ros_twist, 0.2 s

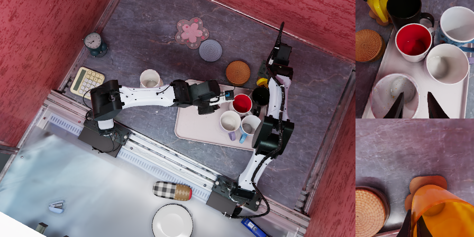R 513 -207 90, 39 4 -92, 11 -99 1, 8. L 273 -68 143, 32 -52 -79, -86 -51 -1, 34. Camera -53 -59 1299, 17 9 -98, 44 -90 0

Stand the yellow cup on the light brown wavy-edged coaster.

right_twist: {linear: {x: 0.000, y: 0.000, z: 0.000}, angular: {x: 0.00, y: 0.00, z: 0.00}}
right_gripper: {position: 0.002}
left_twist: {linear: {x: 0.002, y: -0.002, z: -0.087}, angular: {x: 0.16, y: 0.10, z: -0.01}}
left_gripper: {position: 0.034}
